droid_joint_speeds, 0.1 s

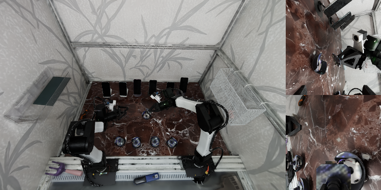R joints 22 111 71 -22 -48 5, 347 -26 89, 0 81 -59, 50 -51 -70, 19. L joints 1 90 25 41 59 -57, 326 164 120, 48 -85 -22, -8 -29 95, 72. Camera -122 76 854, 63 -5 -78, -4 -100 3

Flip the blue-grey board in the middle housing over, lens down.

[-0.07, 0.01, -0.47, 1.10, -0.37, 1.03, 0.95, -0.08, 0.02, 0.14, 0.04, 0.03, -0.06, 0.24]
